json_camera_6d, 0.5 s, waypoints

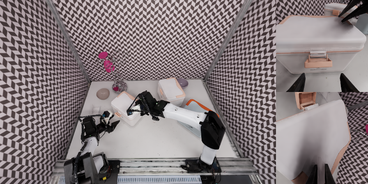R -15 98 829, -55 6 83, -27 -96 -11, 10. L -157 186 833, 68 -35 64, 72 50 -49, 60. Camera 878, -3 -63 -78
{"right": {"position": [-0.015, 0.098, 0.829], "rotation": [-0.790, 0.288, -0.542, -0.271, -0.956, -0.113], "gripper": 0.010}, "left": {"position": [-0.157, 0.186, 0.833], "rotation": [0.154, -0.792, -0.591, 0.717, 0.501, -0.485], "gripper": 0.060}}

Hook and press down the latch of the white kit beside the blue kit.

{"right": {"position": [-0.010, 0.117, 0.835], "rotation": [-0.797, 0.274, -0.538, -0.296, -0.954, -0.047], "gripper": 0.010}, "left": {"position": [-0.151, 0.171, 0.845], "rotation": [0.145, -0.786, -0.601, 0.763, 0.475, -0.438], "gripper": 0.061}}
